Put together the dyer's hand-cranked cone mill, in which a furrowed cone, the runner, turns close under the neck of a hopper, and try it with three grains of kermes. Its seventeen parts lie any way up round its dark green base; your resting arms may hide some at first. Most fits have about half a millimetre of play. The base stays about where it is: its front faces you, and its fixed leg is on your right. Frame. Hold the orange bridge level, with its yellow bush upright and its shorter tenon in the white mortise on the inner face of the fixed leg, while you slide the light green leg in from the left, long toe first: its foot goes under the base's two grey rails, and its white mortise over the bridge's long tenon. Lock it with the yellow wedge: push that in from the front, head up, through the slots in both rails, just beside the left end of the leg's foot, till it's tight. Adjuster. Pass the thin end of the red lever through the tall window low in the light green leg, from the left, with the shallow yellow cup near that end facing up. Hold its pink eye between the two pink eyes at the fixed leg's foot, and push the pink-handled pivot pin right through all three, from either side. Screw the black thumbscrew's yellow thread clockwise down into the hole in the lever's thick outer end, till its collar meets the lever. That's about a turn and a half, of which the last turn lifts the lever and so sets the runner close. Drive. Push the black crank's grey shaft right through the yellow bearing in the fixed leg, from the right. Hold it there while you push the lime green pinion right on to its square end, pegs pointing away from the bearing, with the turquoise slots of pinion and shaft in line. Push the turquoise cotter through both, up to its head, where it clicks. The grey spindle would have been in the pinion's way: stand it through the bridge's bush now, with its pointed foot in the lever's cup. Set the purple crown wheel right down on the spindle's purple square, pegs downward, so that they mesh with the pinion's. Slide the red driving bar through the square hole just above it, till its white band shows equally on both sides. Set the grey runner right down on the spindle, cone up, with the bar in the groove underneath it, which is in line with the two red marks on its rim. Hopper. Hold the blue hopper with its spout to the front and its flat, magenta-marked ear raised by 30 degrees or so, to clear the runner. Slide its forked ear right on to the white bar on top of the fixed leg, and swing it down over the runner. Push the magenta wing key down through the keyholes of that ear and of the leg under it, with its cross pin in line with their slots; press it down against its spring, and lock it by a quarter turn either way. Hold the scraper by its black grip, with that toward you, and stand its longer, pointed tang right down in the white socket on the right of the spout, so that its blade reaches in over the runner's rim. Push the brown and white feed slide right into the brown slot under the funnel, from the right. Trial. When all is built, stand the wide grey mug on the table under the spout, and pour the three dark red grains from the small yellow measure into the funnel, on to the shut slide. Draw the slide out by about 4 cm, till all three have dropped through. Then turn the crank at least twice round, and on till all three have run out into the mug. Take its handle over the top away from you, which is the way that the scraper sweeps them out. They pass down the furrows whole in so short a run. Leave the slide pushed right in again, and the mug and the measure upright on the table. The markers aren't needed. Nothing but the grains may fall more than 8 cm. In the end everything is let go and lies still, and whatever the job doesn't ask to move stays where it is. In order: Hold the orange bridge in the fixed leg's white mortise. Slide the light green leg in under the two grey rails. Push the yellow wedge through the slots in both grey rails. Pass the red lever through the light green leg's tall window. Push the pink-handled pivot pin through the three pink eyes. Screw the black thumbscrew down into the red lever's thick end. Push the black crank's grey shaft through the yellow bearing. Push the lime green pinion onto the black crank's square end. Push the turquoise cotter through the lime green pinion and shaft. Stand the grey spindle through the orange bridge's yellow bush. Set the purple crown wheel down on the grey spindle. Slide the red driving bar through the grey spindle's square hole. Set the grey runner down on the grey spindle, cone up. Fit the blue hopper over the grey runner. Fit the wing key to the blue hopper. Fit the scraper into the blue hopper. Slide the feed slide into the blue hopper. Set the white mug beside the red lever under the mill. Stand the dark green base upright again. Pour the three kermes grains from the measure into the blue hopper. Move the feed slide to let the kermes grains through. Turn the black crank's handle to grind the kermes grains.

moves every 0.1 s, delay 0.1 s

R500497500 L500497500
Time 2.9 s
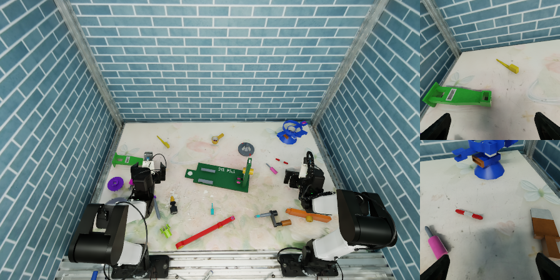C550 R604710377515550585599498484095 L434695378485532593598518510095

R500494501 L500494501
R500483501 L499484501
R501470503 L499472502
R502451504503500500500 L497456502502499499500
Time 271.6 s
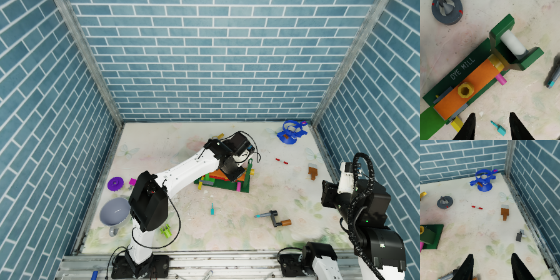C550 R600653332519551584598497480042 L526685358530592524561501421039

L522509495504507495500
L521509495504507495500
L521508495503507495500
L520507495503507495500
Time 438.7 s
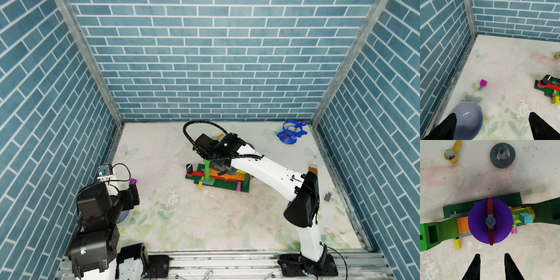C550 R518676363519587546594497466027 L428654330485553584598499519082

hold
hold
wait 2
R498498501499499500509
R496495502499498501509
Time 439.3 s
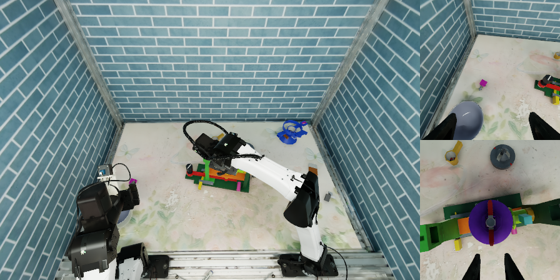C550 R518676364519586547594498466029 L428654330485553584598499519082

R497487512500495503505
R499485521499491503500
R508484538500484504500
R517484554501479504500
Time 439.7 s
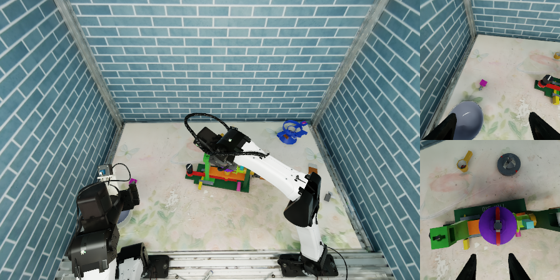C550 R517669368513585551595503470035 L428654330485553584598499519082

R525484563504475503500
R526476566509471504500
R523478562512469503500
R519481560515468502500
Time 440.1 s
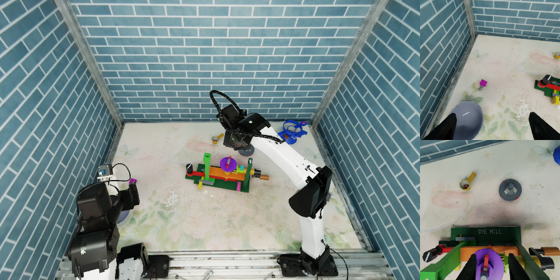C550 R530666388506584554599503484035 L428654330485553584598499519082

R513505555514470501500
R507526553513472501500
R506547546511474501500
R505554544512475502500
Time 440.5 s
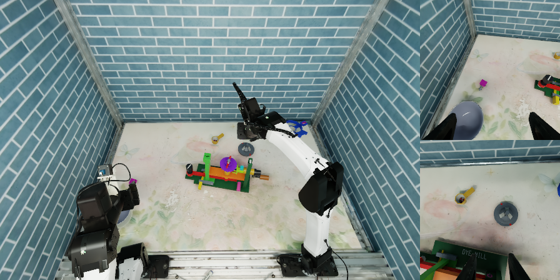C550 R540673403497581558600500505035 L428654330485553584598499519082

R509556538514476503500
R512555534515477504500
R512550526516478504500
R511543521516479504500
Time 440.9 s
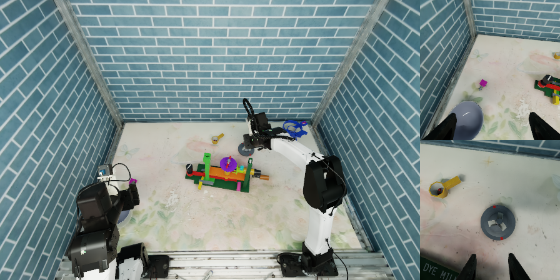C550 R550696409490580559598497521035 L428654330485553584598499519082

R503528517515482505500
R498516514513485505500
R492503512511488505500
R490498510509491505500
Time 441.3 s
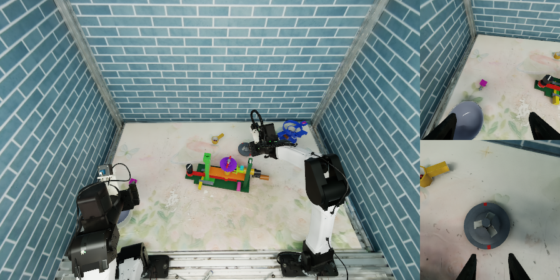C550 R555707411484577562595496530035 L428654330485553584598499519082

R490499507507493504500
R492502504505494504500
R493504502503494504500
R493504502503494504500
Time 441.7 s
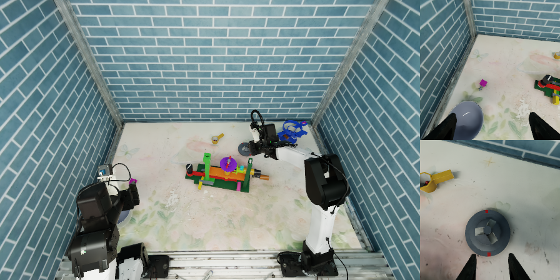C550 R554705413480573566594495534035 L428654330485553584598499519082

R495502502502496503500
R497502503502497502500
R498502502
hold
